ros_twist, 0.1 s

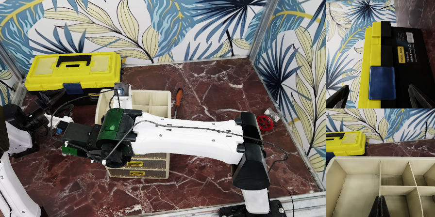R 249 38 277, 87 -14 -46, -16 -99 0, 2. L 450 280 133, 66 -75 -1, -1 0 -100, 87. Camera -120 -7 774, 60 -8 -80, -13 -99 0

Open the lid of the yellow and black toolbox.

right_twist: {linear: {x: 0.012, y: 0.001, z: 0.045}, angular: {x: -0.03, y: -0.01, z: -0.02}}
right_gripper: {position: 0.000}
left_twist: {linear: {x: 0.000, y: 0.000, z: 0.000}, angular: {x: 0.00, y: 0.00, z: 0.00}}
left_gripper: {position: 0.088}
